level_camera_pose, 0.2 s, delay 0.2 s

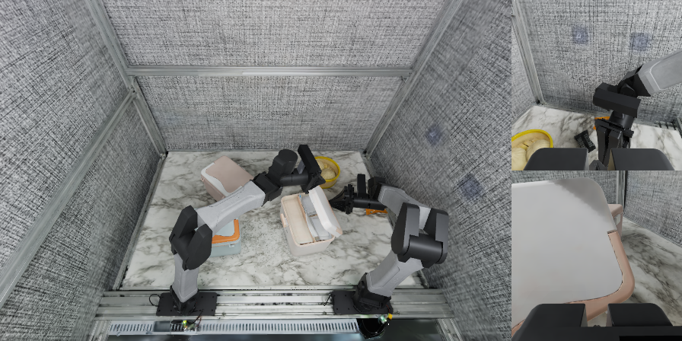R 296 774 456, -94 23 26, 29 7 96, 0. L 233 614 451, 95 18 24, 24 1 -97, 0. Camera 900, 0 77 63, 100 0 0
R574694364406523526529507596000 L558654363595518524524501403000

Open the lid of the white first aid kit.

R578694368407524530531502595000 L559654363595519526526499404000
